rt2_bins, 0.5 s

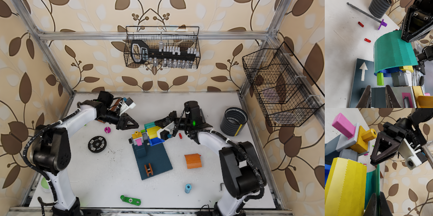R 364 -35 199, 23 93 -28, 47 15 87, 5. L 373 72 167, -4 -87 -49, -78 -28 56, 19. Camera -112 -78 901, 63 3 -78, 2 -100 -2

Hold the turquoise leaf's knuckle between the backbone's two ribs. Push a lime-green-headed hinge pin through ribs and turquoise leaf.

0 133 130 128 120 148 127 255 127 126 128 128 129 127 207
